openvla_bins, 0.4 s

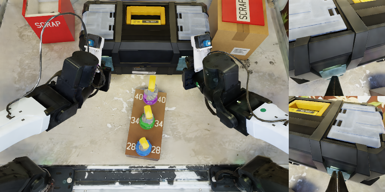R 133 -105 650, -26 -60 76, 96 -26 13, 0. L -126 -95 657, 21 -52 83, 96 26 -8, 0. Camera 721, 2 -35 -94

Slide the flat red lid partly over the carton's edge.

136 146 117 117 134 131 0 128 137 117 130 129 127 0
